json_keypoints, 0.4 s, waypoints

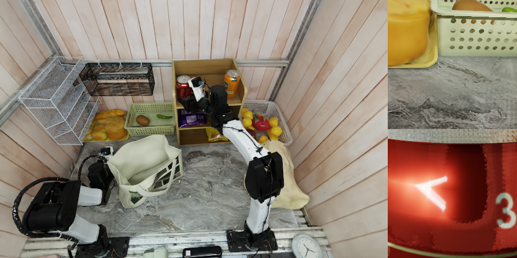R 516 -45 354, 68 73 -11, 73 -68 -1, 66. L 379 301 86, 96 -9 -28, -7 -99 8, 93. Camera -119 -55 879, 64 -3 -77, -4 -100 0
{"right": {"points": [434.3, -132.6, 367.4, 484.2, -16.1, 354.4, 546.8, -74.4, 353.7]}, "left": {"points": [264.1, 312.1, 119.5, 375.0, 245.0, 90.7, 383.0, 357.8, 82.0]}}

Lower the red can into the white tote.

{"right": {"points": [434.1, -132.7, 370.3, 488.8, -19.5, 360.4, 544.7, -73.0, 360.4]}, "left": {"points": [264.2, 312.1, 119.6, 375.0, 245.0, 90.8, 383.0, 357.8, 82.1]}}
